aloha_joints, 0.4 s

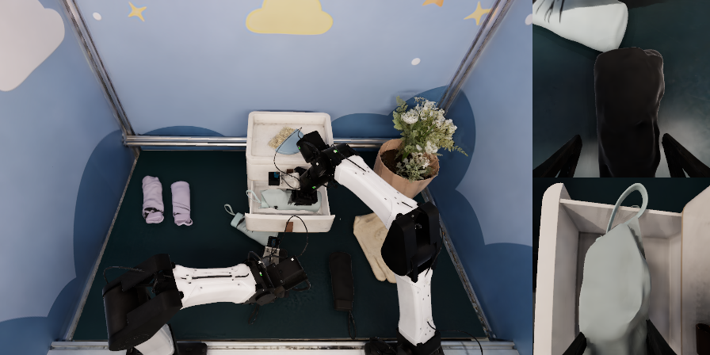R joints 29 122 115 -63 -18 -60, 403 -22 168, 13 44 -89, 99 0 15, 45. L joints -64 93 50 -29 -25 -50, 203 46 54, 51 -6 -86, -18 -98 -4, 79. Camera -116 64 885, 64 -1 -77, 0 -100 1
[-1.123, 1.620, 0.868, -0.511, -0.444, -0.872, 0.87, 0.504, 2.128, 2.003, -1.097, -0.323, -1.039, 0.50]

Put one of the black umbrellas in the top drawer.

[-1.093, 1.720, 0.824, -0.320, -0.424, -0.832, 0.88, 0.475, 2.090, 1.783, -0.875, -0.336, -1.067, 0.00]
